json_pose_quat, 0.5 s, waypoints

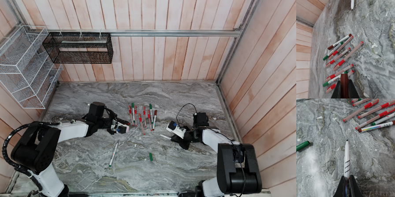R 276 -202 55, 27 63 -73, 91 -41 -2, 9. L 356 47 84, 30 -80 -52, -69 20 -70, 12. Camera -129 -61 878, 64 -1 -77, -2 -100 0
{"right": {"position": [0.276, -0.202, 0.055], "rotation": [0.209, -0.783, -0.500, -0.306], "gripper": 0.009}, "left": {"position": [0.356, 0.047, 0.084], "rotation": [0.064, 0.407, -0.771, 0.485], "gripper": 0.012}}

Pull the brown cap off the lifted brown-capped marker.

{"right": {"position": [0.275, -0.208, 0.017], "rotation": [0.209, -0.781, -0.502, -0.308], "gripper": 0.000}, "left": {"position": [0.373, 0.122, 0.093], "rotation": [0.078, 0.395, -0.778, 0.482], "gripper": 0.000}}
